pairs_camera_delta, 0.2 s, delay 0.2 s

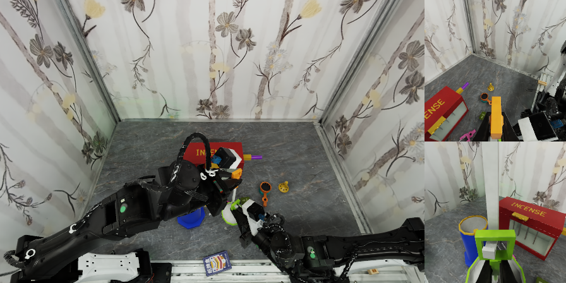R 70 207 652, -64 -50 59, 77 -49 41, 10. L 56 95 531, 80 -15 58, 52 65 -55, 13. Camera 891, 1 -63 -77

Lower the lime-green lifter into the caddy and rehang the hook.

R: position x=+0 y=+0 z=+0 rotation rx=+0.0 ry=+0.1 rz=+0.0 grip=-2 | L: position x=+3 y=-4 z=+0 rotation rx=+0.2 ry=-0.1 rz=-0.3 grip=-13
